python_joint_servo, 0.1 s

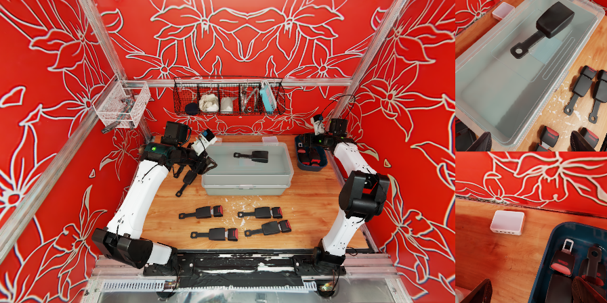R joints -11 110 93 -24 -23 -13, 537 -346 211, 76 24 -60, 24 -97 -8, 68. L joints -16 81 93 -64 29 28, 309 137 318, 39 -61 -69, -81 -58 6, 69. Camera -129 66 887, 65 0 -76, 0 -100 0
right.servo_j([-0.188, 1.917, 1.628, -0.424, -0.395, -0.221])
right.gripper.move(0.068)
left.servo_j([-0.273, 1.418, 1.629, -1.114, 0.506, 0.481])
left.gripper.move(0.069)

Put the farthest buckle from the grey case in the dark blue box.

right.servo_j([-0.205, 1.829, 1.747, -0.743, -0.688, -0.456])
left.servo_j([-0.229, 1.359, 1.639, -1.267, 0.352, 0.390])
left.gripper.move(0.070)
